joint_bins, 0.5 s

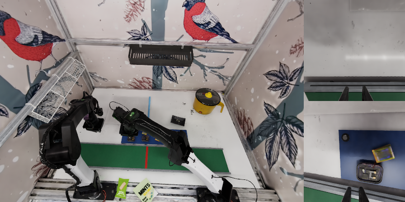R joints 60 152 152 -75 1 59, 287 180 71, 14 23 -96, 1 -97 -23, 9. L joints 12 99 71 -62 1 11, 297 364 78, -1 0 -100, 0 -100 0, 20. Camera -82 29 809, 66 2 -75, 4 -100 1

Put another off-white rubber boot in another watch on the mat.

109 127 143 88 128 113 23 128 128 128 128 128 128 55
